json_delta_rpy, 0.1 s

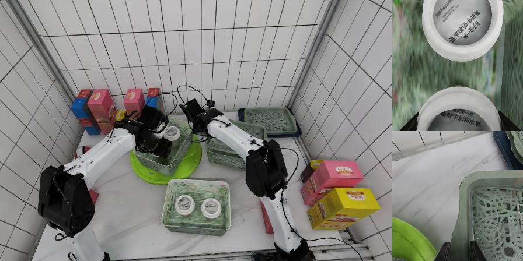R 500 -92 141, 60 -23 -77, -34 -94 2, 22. L 399 115 149, 36 -17 -92, -42 -91 0, 70. Camera -94 -15 818, 66 -2 -75, -6 -100 -2

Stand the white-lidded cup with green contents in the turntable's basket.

{"right": {"grip": 0.00}, "left": {"grip": 0.65}}
